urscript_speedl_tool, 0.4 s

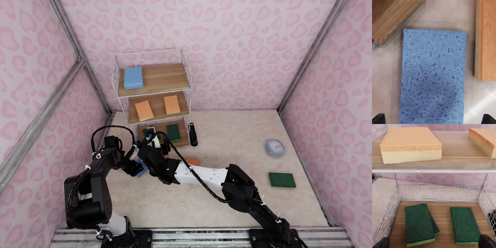R -148 680 487, -17 21 96, 98 -5 19, 77. L -261 834 431, 29 89 34, 80 -3 -60, 84. Camera 894, -1 77 64, 100 1 0

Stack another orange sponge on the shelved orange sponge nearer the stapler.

speedl(in_tool([-0.084, 0.051, -0.057, -0.17, -0.12, 0.03]), a=5) # right
rq_move(42) # right
speedl(in_tool([-0.010, 0.001, -0.034, 0.02, 0.24, 0.00]), a=5) # left
rq_move(22) # left
